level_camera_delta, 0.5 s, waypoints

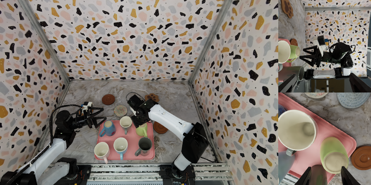R 16 737 384, -13 97 20, 85 1 53, 52. L -189 633 373, 92 0 38, 0 -100 0, 91. Camera 886, 2 76 65, 100 -2 0

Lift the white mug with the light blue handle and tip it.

R455472432497493497480 L500500500500500500501
